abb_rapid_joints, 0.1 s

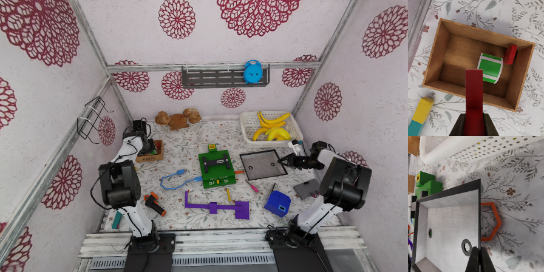R joints -29 102 62 -43 -50 -20, 345 -345 91, 43 63 -64, 10 -74 -66, 2. L joints 8 106 82 -43 -7 -11, 428 383 119, 39 17 -91, 35 -94 -2, 19. Camera -121 67 881, 64 -1 -77, -3 -100 -2
T_ROB_R: MoveAbsJ [-28.8,102.0,61.8,-43.4,-49.7,-19.6], vmax, fine, tool0;
T_ROB_R: g_MoveTo 2.1;
T_ROB_L: MoveAbsJ [8.3,105.6,81.7,-42.9,-6.7,-11.3], vmax, fine, tool0;
T_ROB_L: g_MoveTo 19.3;

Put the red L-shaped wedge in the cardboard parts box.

T_ROB_R: g_MoveTo 0.0;
T_ROB_L: MoveAbsJ [11.6,109.9,85.9,-38.5,-4.1,-7.4], vmax, fine, tool0;
T_ROB_L: g_MoveTo 0.2;
